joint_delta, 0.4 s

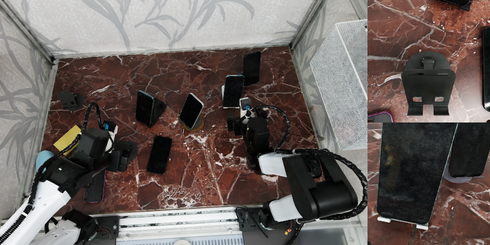R joints 10 93 20 50 10 -7, 381 -267 77, 92 -1 -40, 6 -98 18, 91. L joints -27 59 41 -42 -6 -11, 233 202 124, 47 -13 -88, -26 -97 1, 90. Camera 13 -34 864, 39 0 -92, -5 -100 -2

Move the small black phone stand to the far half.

L523603447664520527501
